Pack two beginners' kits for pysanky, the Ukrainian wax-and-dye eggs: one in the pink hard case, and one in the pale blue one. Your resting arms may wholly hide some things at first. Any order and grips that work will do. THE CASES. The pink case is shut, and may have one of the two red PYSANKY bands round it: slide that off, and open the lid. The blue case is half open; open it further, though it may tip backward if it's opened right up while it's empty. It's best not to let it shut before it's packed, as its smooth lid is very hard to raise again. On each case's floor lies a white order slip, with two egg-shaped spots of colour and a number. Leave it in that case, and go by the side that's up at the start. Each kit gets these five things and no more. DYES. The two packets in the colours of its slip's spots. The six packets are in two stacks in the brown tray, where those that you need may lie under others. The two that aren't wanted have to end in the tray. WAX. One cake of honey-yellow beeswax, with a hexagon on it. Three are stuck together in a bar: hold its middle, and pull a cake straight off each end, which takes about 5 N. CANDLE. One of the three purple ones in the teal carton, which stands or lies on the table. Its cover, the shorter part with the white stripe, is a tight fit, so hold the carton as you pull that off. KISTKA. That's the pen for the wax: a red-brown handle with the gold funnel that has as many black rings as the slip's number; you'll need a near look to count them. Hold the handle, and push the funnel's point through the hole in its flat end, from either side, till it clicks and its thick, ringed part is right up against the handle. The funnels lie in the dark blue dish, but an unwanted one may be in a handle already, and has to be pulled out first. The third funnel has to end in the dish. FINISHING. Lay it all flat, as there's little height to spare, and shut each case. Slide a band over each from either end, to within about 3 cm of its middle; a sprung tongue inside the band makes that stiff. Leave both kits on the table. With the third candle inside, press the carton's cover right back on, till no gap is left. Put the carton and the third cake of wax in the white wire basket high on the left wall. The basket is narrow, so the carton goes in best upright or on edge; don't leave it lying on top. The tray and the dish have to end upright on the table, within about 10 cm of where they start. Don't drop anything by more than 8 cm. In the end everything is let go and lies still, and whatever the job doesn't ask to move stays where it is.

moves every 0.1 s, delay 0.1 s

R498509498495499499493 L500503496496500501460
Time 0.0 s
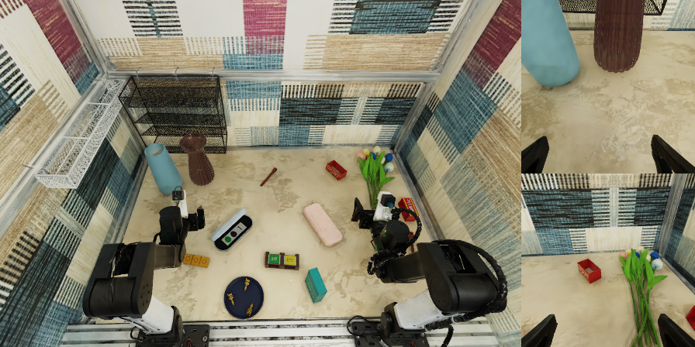C551 R593687371505511599600503495093 L432703373495546589600502505093

R495517497489498498493 L500506492492500502460
R491517496486497498500 L500494492491500504460
R487510496487495497500 L501478495493500506460
R484504497488494497500 L504466497495501510462
R483504497487494496500 L506466495493501512482
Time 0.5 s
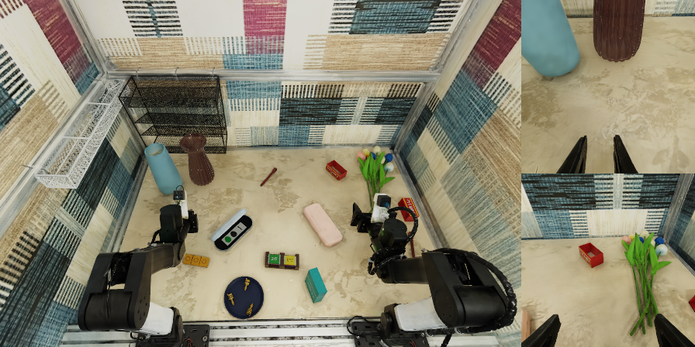C551 R591692369503523597600501497086 L433701370493553585600505505016

R482507496485493496500 L512478488488501515500
R481508495484493496500 L516486483485501517500
R482509495483492495500 L521492479483502519500
R480509494482492495500 L522493477483502520500
R480509492482492495500 L522494477483502521500
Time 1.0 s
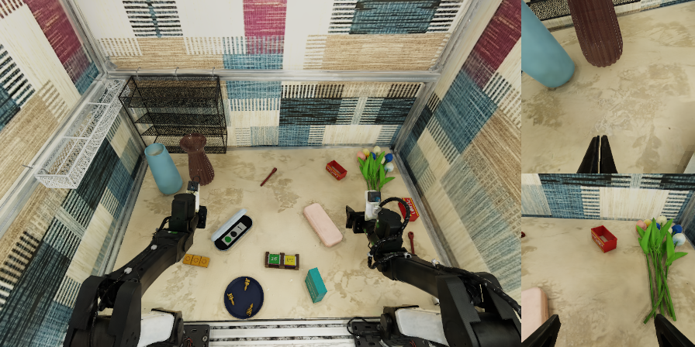C551 R584694368497540592600497505086 L442692367489561579597522497003

R478508491481491495500 L522494477483501522500
R478508490480491495500 L521495476483501522500
R478507490480491495500 L521499476483501523500
R476507489479490495500 L519502475482500522500
R476510487478490495500 L519502475483500522500
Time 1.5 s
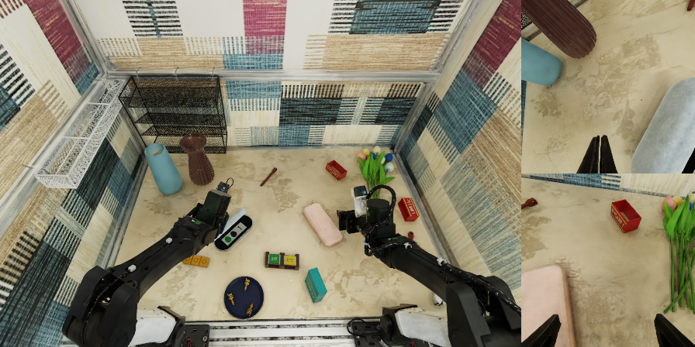C551 R576696366490559580599495516086 L458689361480570568588544481003

R475513486476489494500 L518500475484500522500
R475514485475489494500 L518498475485500522500
R475512485475489494500 L517499476485500522500
R476510486476489495500 L517498476485500522500
R477509487478490495500 L518500479486500522500
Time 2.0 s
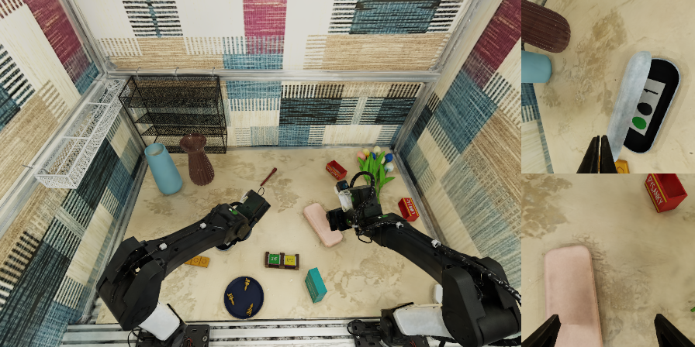C551 R566698365486579560595495529086 L472690354467576556573558465003

R479508487481491496500 L517500481488501520500
R485506488485493497500 L508500485491500516500
R488504490489494498500 L503501488494499513500
R491502493491495499500 L501502491496499511500
R489500495493495499500 L503504494497500510500
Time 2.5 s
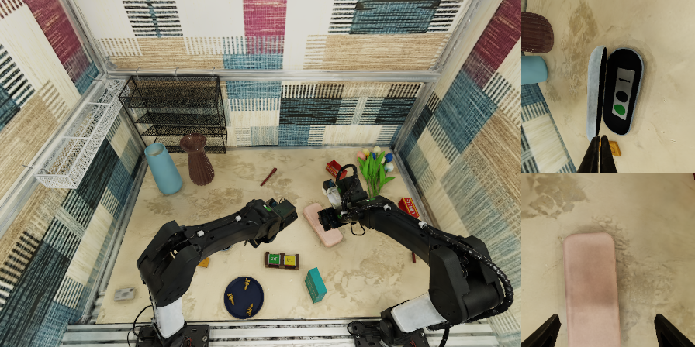C551 R560701363485589543593497537086 L482692349457576548562564454003

R490499497494496499500 L503503495497500508500
R491499497496496500500 L499503497498500507500
R493499498497497500500 L496502498499499506500
R494499498497497500500 L495503497499499506500
R493498499497497500500 L496505497499500507500
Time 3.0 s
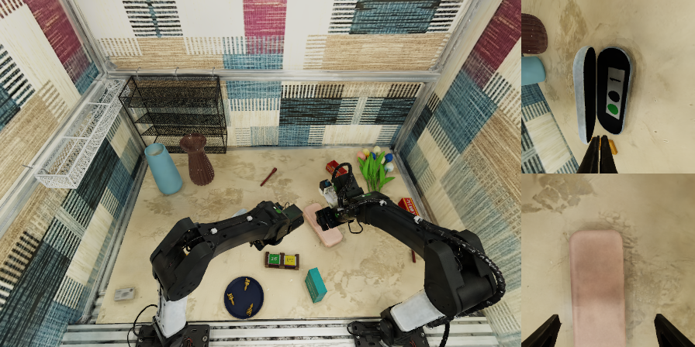C551 R559702363486591538592498539086 L485696348454576546558565452003

R493497499498497500500 L496504497499500506500
R494497499499497501500 L496504497499500506500
R495497498499497501500 L495503497499500506500
R495497498 L495502497500500506500
R495497499 L495501498500499505500
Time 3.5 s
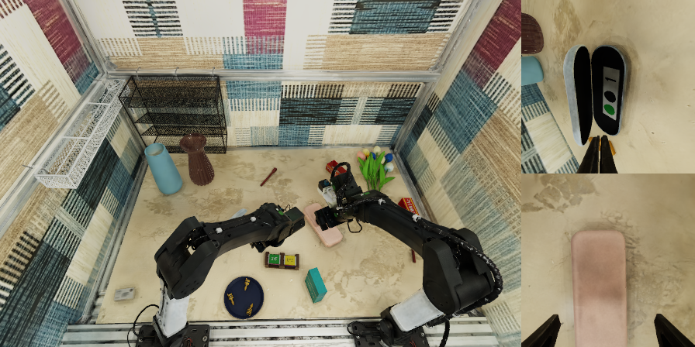C551 R558702363485592537592498540086 L485698348453576545557566450003

R496497499 L494500498500499505500
R497498500 L494499498500499505500
L494499498500499505500
L494498499500500505500
L494498499500500504500
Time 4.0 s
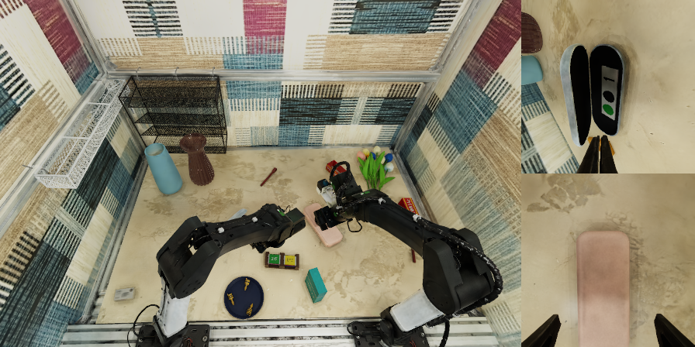C551 R557701362484592536591499542086 L485699347452575545556566450003

L496497499
L497497499
L499498499
hold
hold
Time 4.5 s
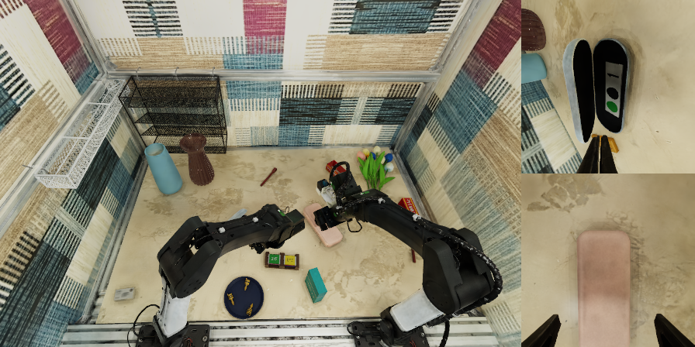C551 R557701362484592536591499542086 L484698347449573545554568450003

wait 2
R499503500499500499500 L501503505501501498500
R498505499498499499500 L502506510502502497500
R498513499496499498500 L495514515502502498500
R499519499495499497500 L488520518
R499516499495500498500 L486517515
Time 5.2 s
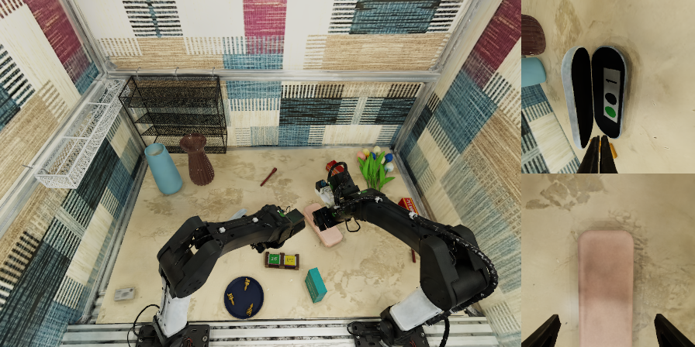C551 R556703362484593533590500543086 L484700349451573547554568451003

R499515500496500498500 L487514515
R500513502496500498500 L489512514
R500514502496500498500 L488513512
R500511501497500498500 L489509510
R501509500 L492506510501501499500
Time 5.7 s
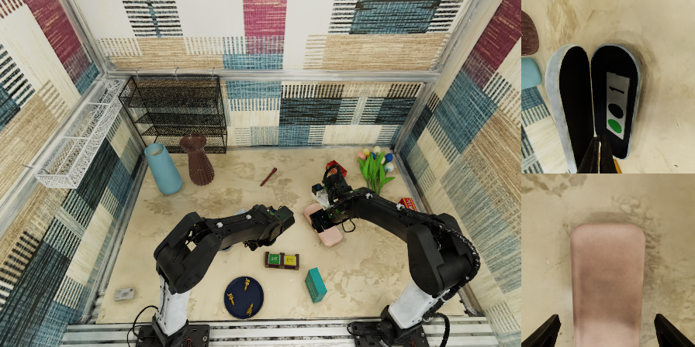C551 R556710363487595527590500543086 L478706353450573546554568450003

R501506501498500499500 L493504509
R500507501 L491504508500500500500
R500507501498500499500 L489504507
R501507500 L490504506
R501506500498500499500 L490505505
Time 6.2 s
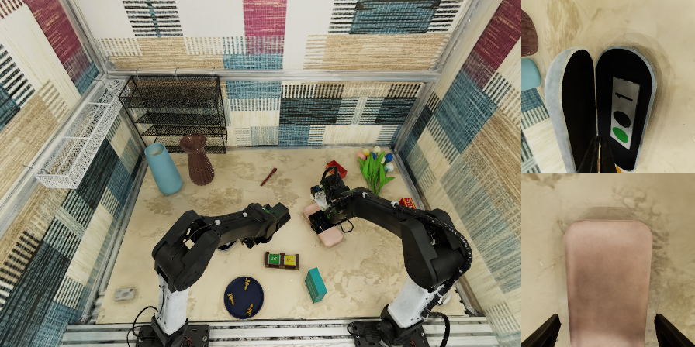C551 R555713363488596524590501543086 L476707355450573546554568451003

R501506500 L490505505
R501504500 L492503504500500500540
R501503500 L495501504501500499540
R501502500 L497501503501500499540
L497501503501500499530
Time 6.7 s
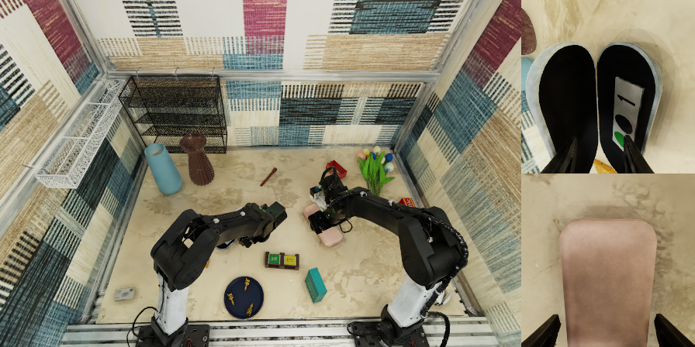C551 R555714363488597523590501544086 L474708356449573545554568450046

L497501502501500500521
L497501502500500499506
L497500501
L497500501
hold
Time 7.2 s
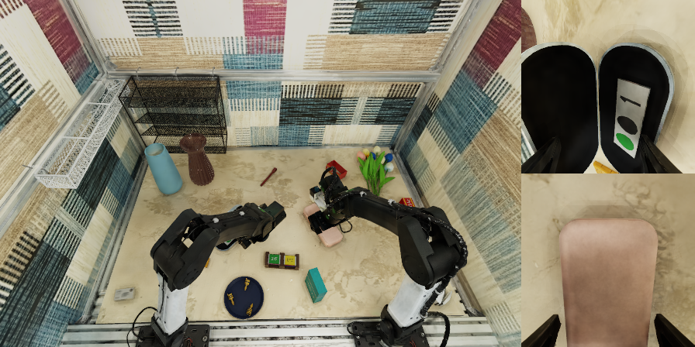C551 R555714363488597523590501544086 L473709357449573545554568451071

hold
L502498500
L501498500
L501498500
L501498500
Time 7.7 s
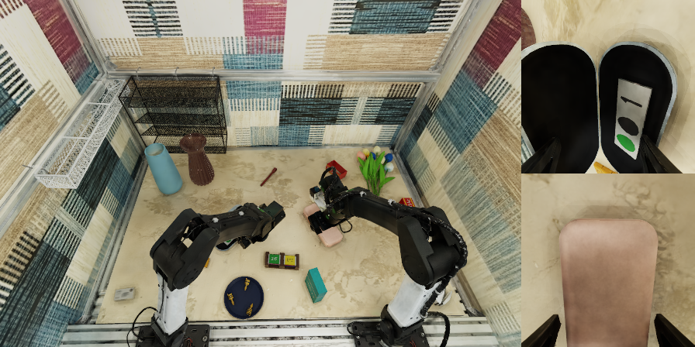C551 R555714363488597523590501544086 L473709357449573545554568450071

hold
hold
hold
hold
hold
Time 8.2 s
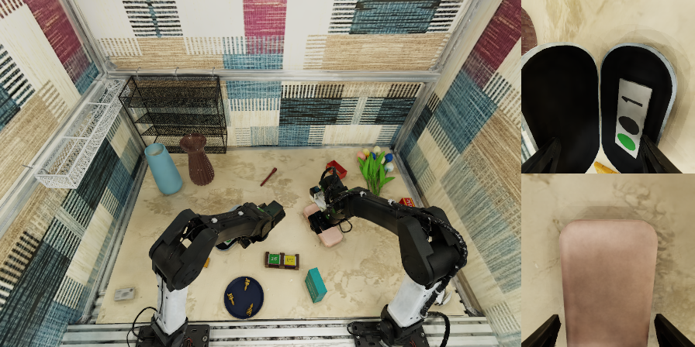C551 R555714363488597523590501544086 L473708357450574546554568451071

R501501499499500500495
R501501499499500500495
R500500499500500500490
R499500499500500500490
R500499499500500500490
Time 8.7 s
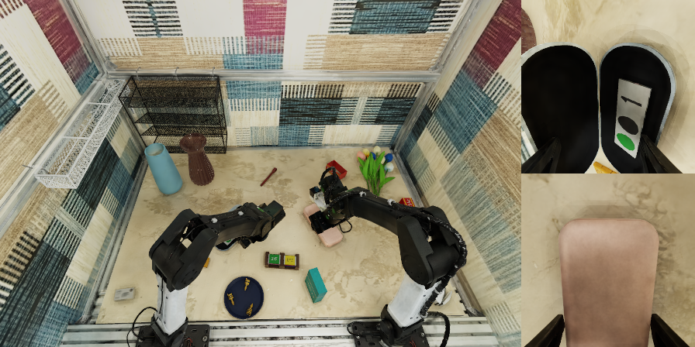C551 R555715363488597522590501544076 L473708357450574545555568450071

R501499500500501500490
R501500499500500500490
R500499499500500500490
R500499499500500500495
R500499499500500500495
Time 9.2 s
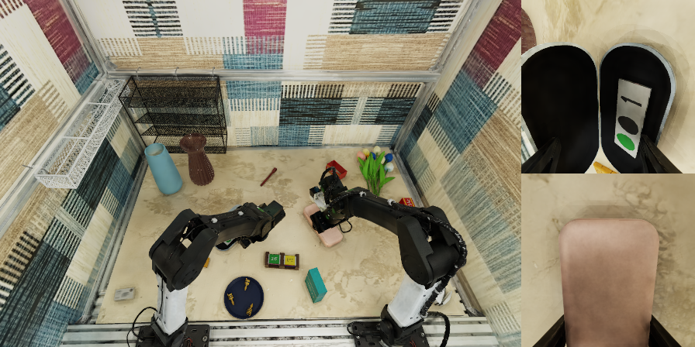C551 R555715363488597522590501544069 L473708357450574545555568450071

R497499496497499504495 L499497496499500501500
R494498493494497509505 L498494493499499502500
R494495493491497515500 L501487489498499502500
R494493493488497520500 L505479487
R494491493487497523500 L512470487
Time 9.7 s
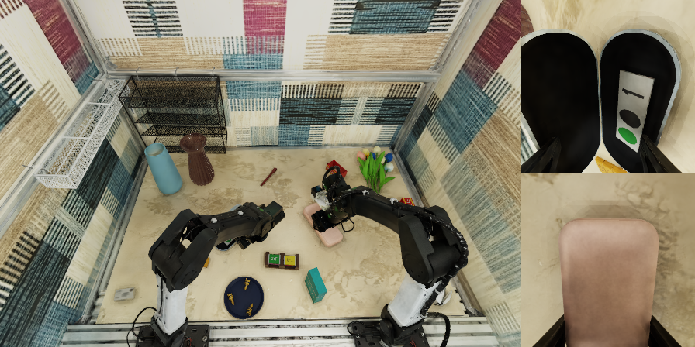C551 R556714363481596519589509544069 L472707355448574543554568449071

R494490494486497524500 L517465485
R494490495486496525500 L517467485501500500500
R494490495486496526500 L513472485
R494490494486496526500 L509478487500499501500
R494489493486496526500 L507481489
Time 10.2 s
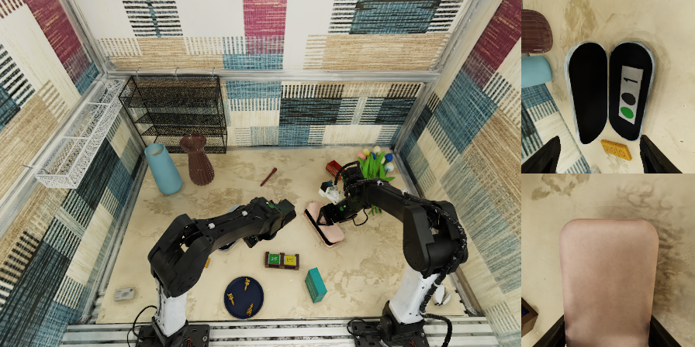C551 R557711363455589506583540540069 L479696352450574545554568450071

R494489493486497527500 L505486492501499500500
R495488493486497527500 L504490493
R496488492486497527500 L502494495
R496488492486497527500 L502495496
R497489493486498526500 L503495497
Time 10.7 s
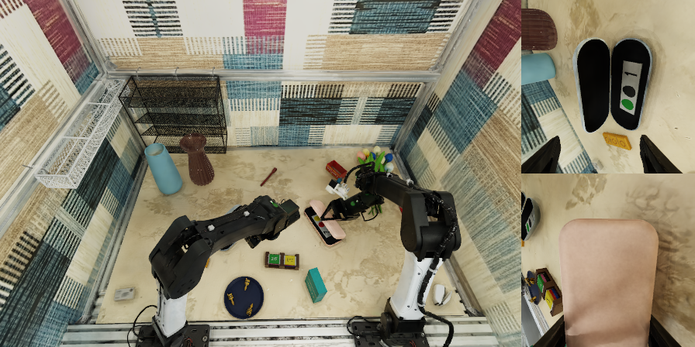C551 R559709365431572495567567533069 L480692350449573545554568450071

R498490494487498524500 L504495498
R497491494489499519500 L504496498
R497493495491499516500 L504496498
R499494497491500515500 L503497498
R499496498492500513500 L501497499
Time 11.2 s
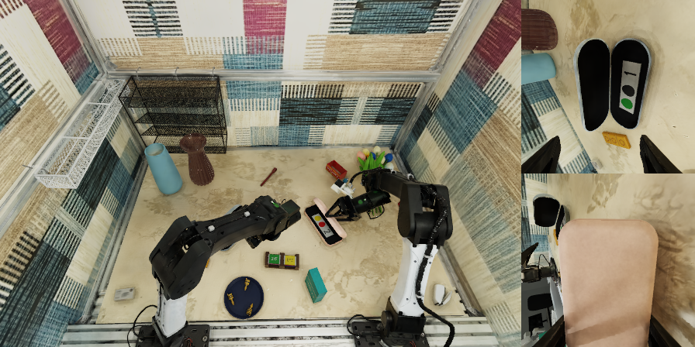C551 R560708365417554488550583525069 L481691350449573545554568451071

R498497499493500511500
R498498497495500507500
R497498497496499505500
R498498497496500504500
R498498497497500503500
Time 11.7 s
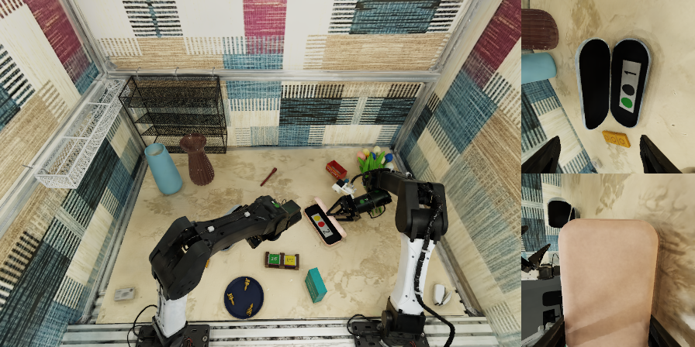C551 R561708366412546486543588521069 L481691349449573545554568451071

R498498497497500503500
R497499497497500503500
R498499497497500503500
R498499498497500502500
hold
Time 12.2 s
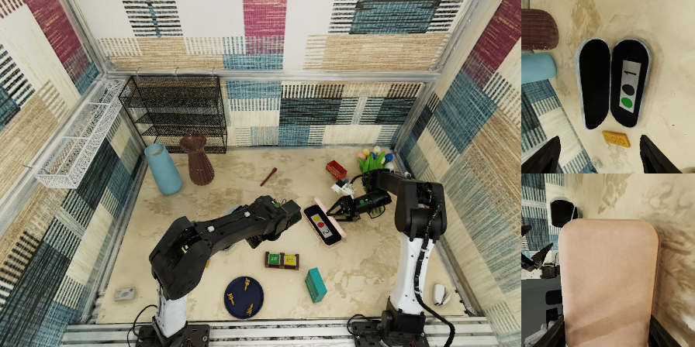C551 R560708366411544485541589520069 L481691349449573545554568451071

hold
hold
hold
hold
hold
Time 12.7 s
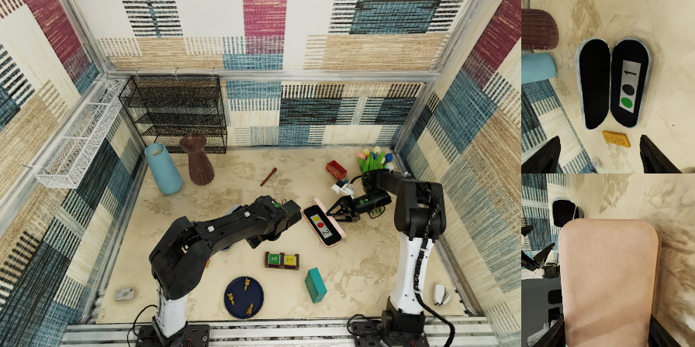C551 R560707365411543485540589519069 L481691349449573545554568451071

hold
hold
R501500500500500500514
R501500500500500500507
R500500501
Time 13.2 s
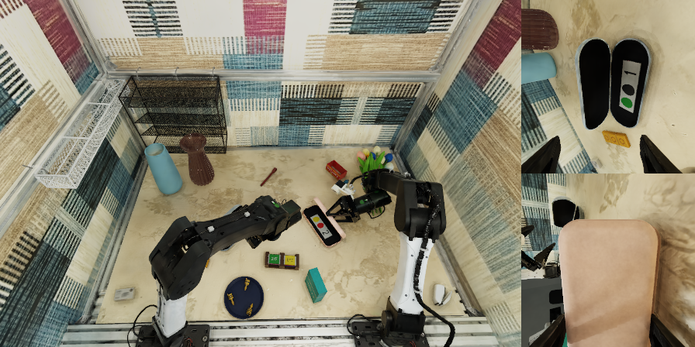C551 R560707365411543485540590518076 L481691349449573545554568451071

hold
hold
hold
hold
R502502502502500496516
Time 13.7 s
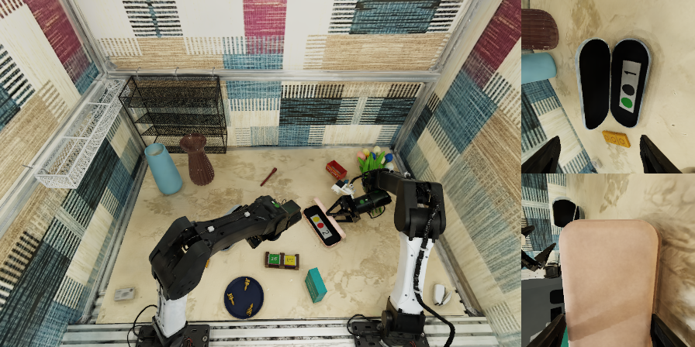C551 R560707365411543485540590518076 L481691349449573545554568451071

R504503503503500492516
R506499505507501486509
R507494505510500481500
R506489505514500478500
R505488506516499476500
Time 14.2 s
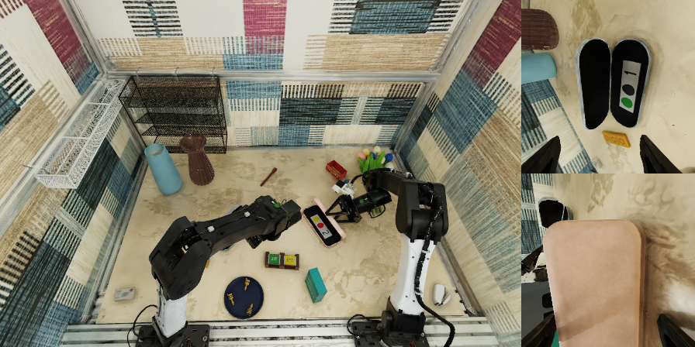C551 R562708366416553486550584519092 L481691349449573546554568451071

R504492505515500475500
R504496505515500475500
R505499505515501475500
R506499507516501475500
R507499506516500476500
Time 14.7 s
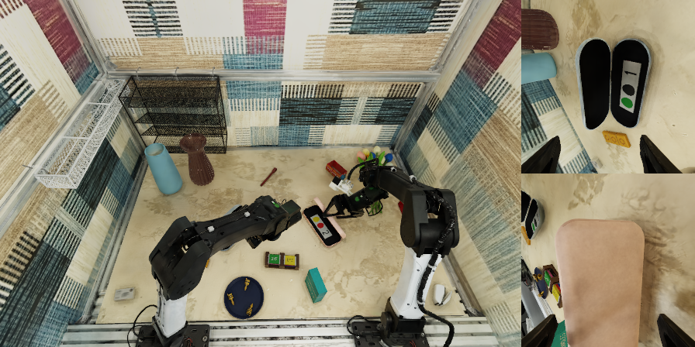C551 R562706366434575493570564531092 L481691349449573546554568451071

R507499505516500477500
R512496508514500481500
R517493511513500484500
R522490516511500489500
R523488517510500492500
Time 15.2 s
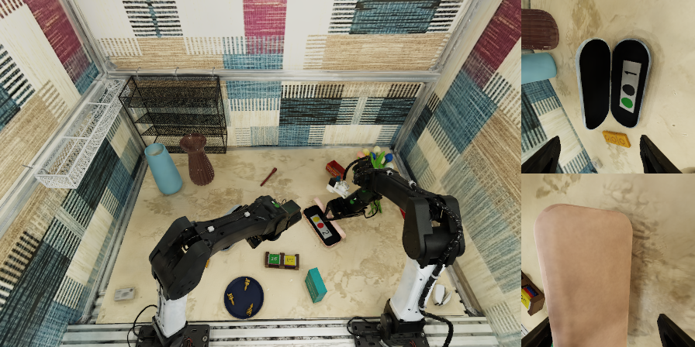C551 R564708365453588499582544538092 L481691349449573546554568451071

R518486516510499494500
R517487516509499495500
R515490513508499496500
R514490513507499497500
R514492512506499498500
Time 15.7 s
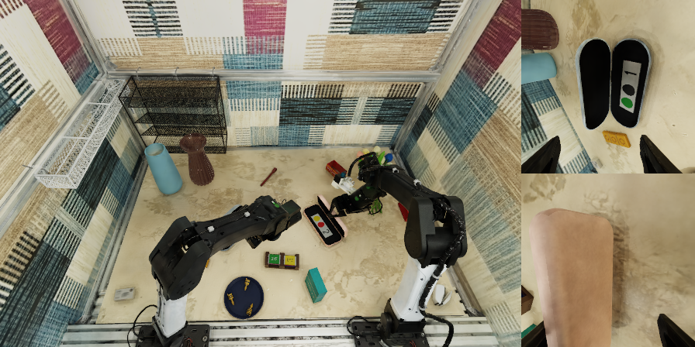C551 R569706368457590503584538539092 L481691349449573546554568451071

R512494512506499498500
R511497511505499498500
R508499509504499498500
R508499509504499498500
R508498509504499498500
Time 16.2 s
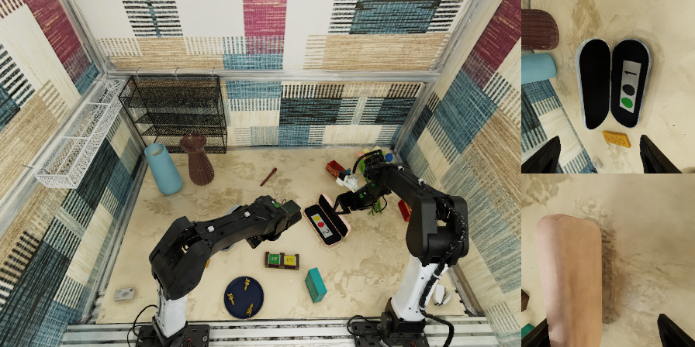C551 R573705371457590505584537539092 L481691349449573546554568451071

R507498509504499498500
R505498508504499498500
R504498507504499498500
R503498506504499498500
R503498506504499498500
R503498506504499498500
R503498506504499498500
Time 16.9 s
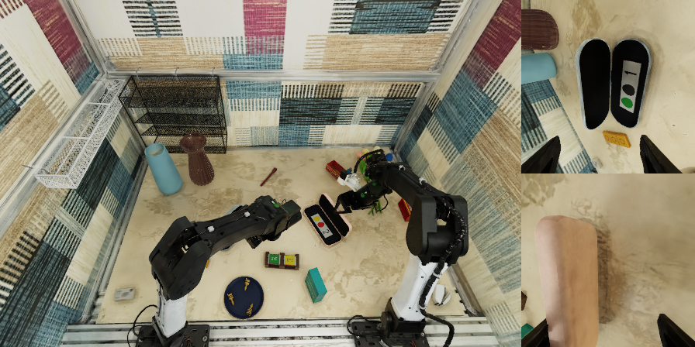C551 R574705371458590505584537539092 L481691349449573546554568451071

R502498505503499499500
R501498504
R501497504
R501498502
R500498501
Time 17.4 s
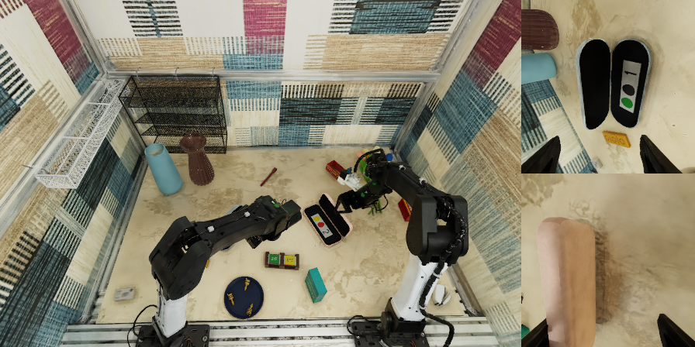C551 R575705372459591507584535541092 L481691349449573546554568451071

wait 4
R499496496498500500500 L497500499501498498500
R498492493497500500500 L494499498502496497500
R497482492498499499500 L485497494503493495500
R496473492499499497500 L477496489504490494500
R487468486501494495495 L465495485504485492500
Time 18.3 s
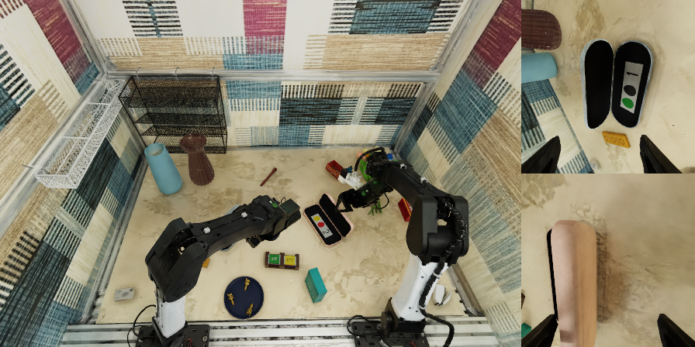C551 R575703372459591506584535541092 L480689349451573547557568454071

R478466480503489493495 L460494484505483491500
R479473480502489494490 L468498486503485492500
R479480477502487493490 L469499485503485492500
R480486476502486491490 L467500483503485491500
R483489478501488492490 L469502483501486492500
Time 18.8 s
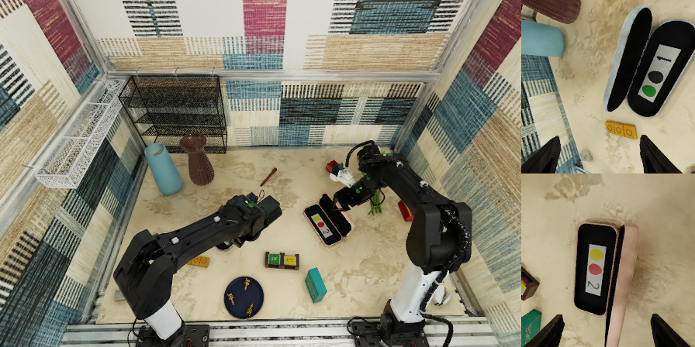C551 R567694368465594505580527553078 L467684345450574545570565470071

R480490475502486492490 L467499483503486491500
R482492474502486491490 L467498483503485490500
R486495477501488492490 L471503483501487492500
R484496474501486491490 L470500484502486491500
R485498474501485490490 L468501482501486491500
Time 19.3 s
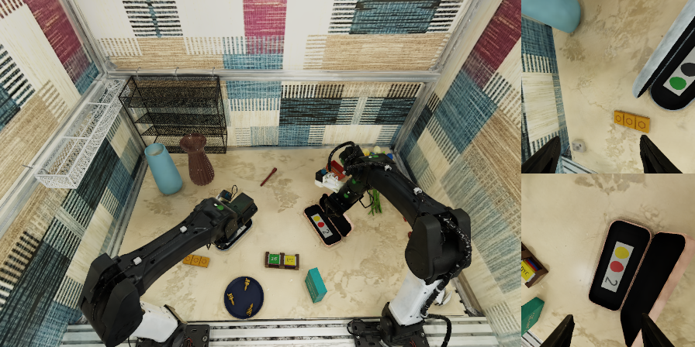C551 R558690362473596503571518568059 L453679340452576543581558488071

R488499476500487491490 L471503483500488493500
R486498476501486491490 L470501483501487491500
R487499475501486490494 L469501482501487490500
R489499478501488491500 L473504484500489492500
R487499477502487491500 L473502484500489491500
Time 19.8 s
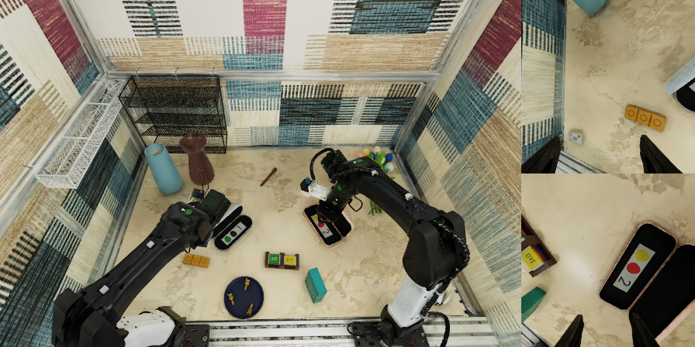C551 R549690355482598501558509581044 L439675335453579540587549507071

R488500477502486490500 L472502484500489491500
R490500480502488491500 L476504487499491492500
R486502477502486491500 L476503487500491492500
R484503476503485490500 L476502488500491491500
R477507471503483489500 L474503488501490491500
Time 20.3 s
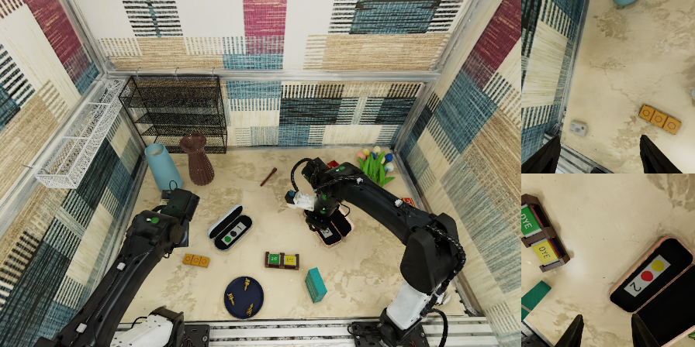C551 R541690349491600503543501590044 L427671330454580537588539525071

R474510468502483489500 L478502490502492491500
R484511476501488491500 L489504495501497493500
R487516478500491491500 L492506499500498494500
R489521480500493490500 L494506501500499494500
R490522481499494491500 L495506502500498495500
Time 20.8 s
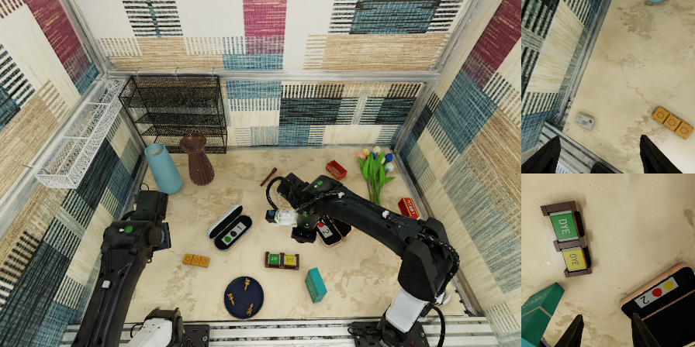C551 R530690339497600507523494597044 L417669325454582534586533539071

R490523481499494491500 L498505503501499495500
R493520485499496493500 L500504504501500496500
R494519487499497493500 L500504504501500496500
R496517489499498494500 L501503505501500497500
R498516490499499494500 L502504506501501497500
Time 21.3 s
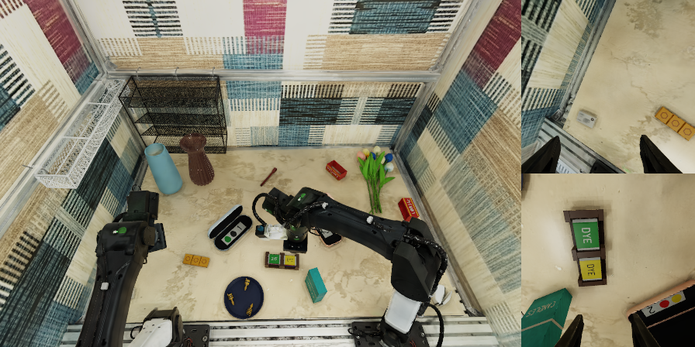C551 R524695334503600507512493599044 L415669324455583532586531542071

R499514491499499495500 L502503506501501497500
R499514491499499495500 L502503506501501497500
R499514490499499495500 L502503506502501497500
R500514492499500495500 L503503506
R501514492498500495500 L502503505
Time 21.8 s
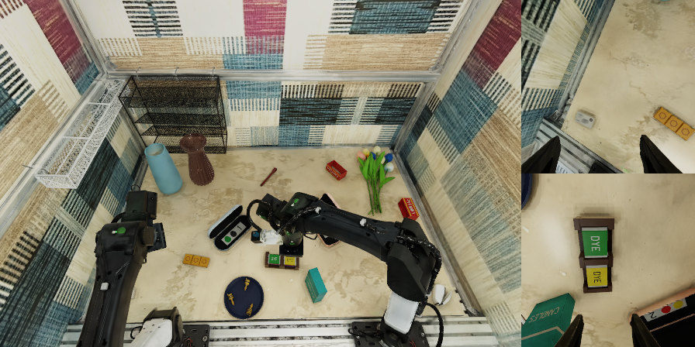C551 R522696332504600508509492599044 L415669325456584533586529542071

R501514492498500495500 L501503502
R502512493498500495500 L500504500
R503511494499500496500 L500504499
R504509495499501496500 L500503499
R504509496499501497500
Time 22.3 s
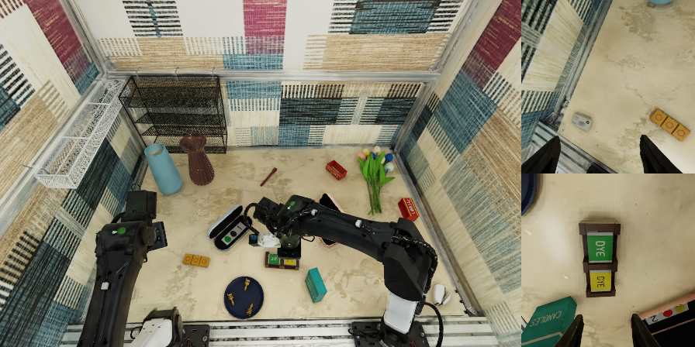C551 R520698331505600508507492599044 L415670326457584534587527541071

R504509495499501496500
R505509495499501496500
R504508496499501497500
R504506497499501497500
R502503499
hold
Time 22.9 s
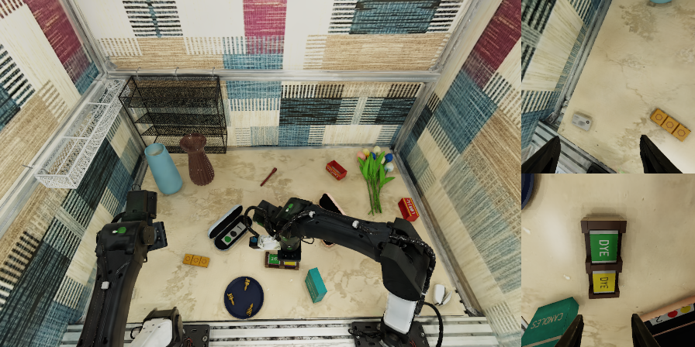C551 R521700330508599507508493599044 L415670326457584534587527541071

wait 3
R501503499499500499500
R501506499498500498500
R502514499497500496500
R503520499496500494500
R502516500496500495500
